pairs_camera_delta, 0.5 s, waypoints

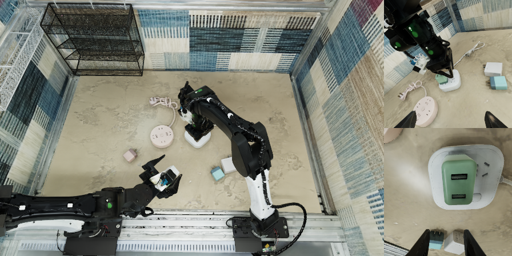R 33 34 946, 4 53 85, 75 -58 32, 38. L -72 131 776, 56 -52 65, 65 76 6, 80. Camera 938, 1 -48 -88

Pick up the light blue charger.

R: position x=+48 y=+78 z=-27 rotation rx=-2.9 ry=+5.8 rz=+6.7 grip=+1 | L: rotation rx=+0.0 ry=-0.1 rz=+0.0 grip=+2
